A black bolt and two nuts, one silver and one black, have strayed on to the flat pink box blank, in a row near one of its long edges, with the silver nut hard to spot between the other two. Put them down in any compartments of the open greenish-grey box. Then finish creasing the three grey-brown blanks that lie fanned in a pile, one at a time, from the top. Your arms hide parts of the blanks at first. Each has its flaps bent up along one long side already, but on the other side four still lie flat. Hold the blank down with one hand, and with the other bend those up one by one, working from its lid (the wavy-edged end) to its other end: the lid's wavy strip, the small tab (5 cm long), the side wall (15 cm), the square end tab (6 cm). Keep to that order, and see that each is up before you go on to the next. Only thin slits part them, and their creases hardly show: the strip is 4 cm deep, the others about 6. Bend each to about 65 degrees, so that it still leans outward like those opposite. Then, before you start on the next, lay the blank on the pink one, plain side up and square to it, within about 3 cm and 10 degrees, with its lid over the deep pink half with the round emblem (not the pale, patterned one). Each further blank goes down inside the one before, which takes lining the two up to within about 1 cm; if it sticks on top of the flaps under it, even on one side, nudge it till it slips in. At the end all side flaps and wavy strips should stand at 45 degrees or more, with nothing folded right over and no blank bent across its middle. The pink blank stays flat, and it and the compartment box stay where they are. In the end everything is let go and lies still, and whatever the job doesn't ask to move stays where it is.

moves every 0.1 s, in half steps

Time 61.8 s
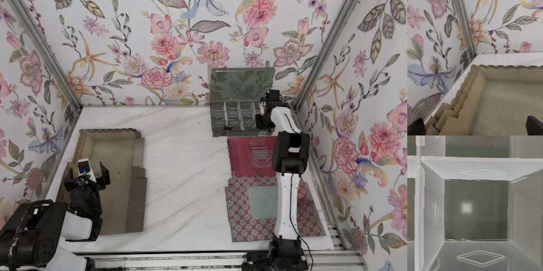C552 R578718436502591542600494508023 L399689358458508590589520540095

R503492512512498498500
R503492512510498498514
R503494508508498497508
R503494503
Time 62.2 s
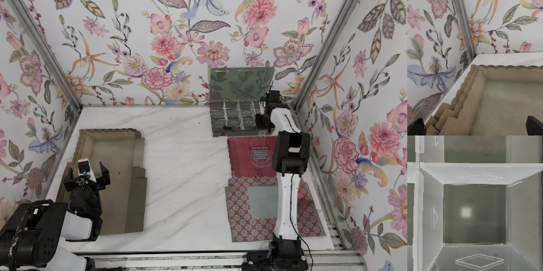C552 R578719438502589545600494508033 L399689358458508590589520540095

R504492500
R503492497
R503492497
R503492497
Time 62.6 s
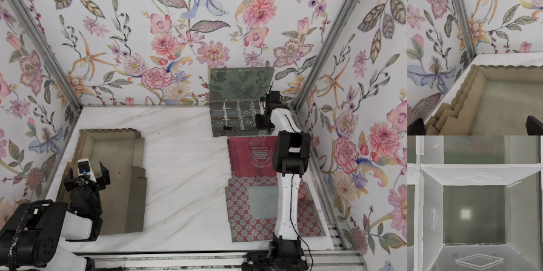C552 R578718438502589546599494508031 L399689358458508590589520540095

R503450497
R503408497
R503368499
R503338503
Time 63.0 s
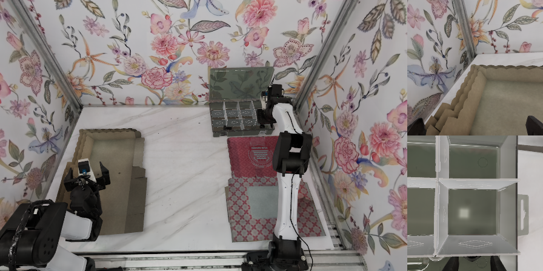C552 R579705440503588548599492510031 L399689358458508590589520540095

R502388496
R500470480489504504500
R497556466474504504500
R498572471472504505500
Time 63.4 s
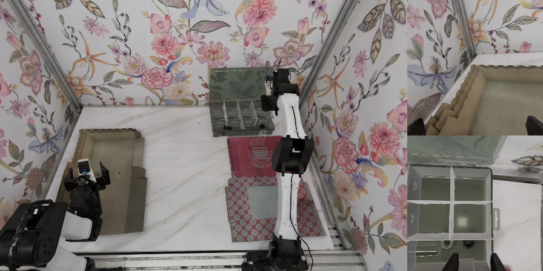C552 R579690440503585552599491509031 L399689358458508590589520540095

R500556485481504505500
R500538491488504503500
R500522491492502503500
R499504497
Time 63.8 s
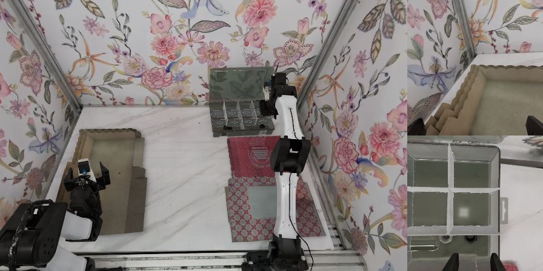C552 R579697438503589545599492510031 L399689358458508590589520540095

R499496502
R500494504
R499494506
R500498504
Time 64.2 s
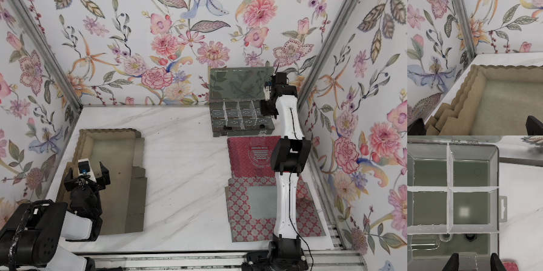C552 R579696438503589545599492509031 L399689358458508590589520540095

R500498504
hold
hold
hold
hold
